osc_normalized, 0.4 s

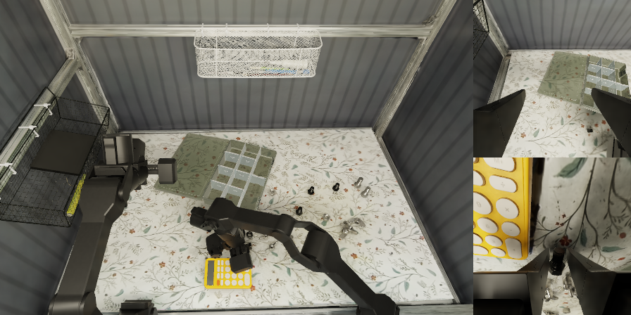R 229 39 14, 5 -29 -95, 98 18 0, 22. L 349 297 292, 76 -2 -65, -2 -100 1, 86. Camera -116 66 887, 63 -1 -77, -2 -100 0

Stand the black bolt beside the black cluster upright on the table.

[0.006, 0.003, 0.004, 0.007, -0.009, 0.007, 0.96, 0.000, 0.000, 0.000, 0.000, 0.000, 0.000, -1.00]
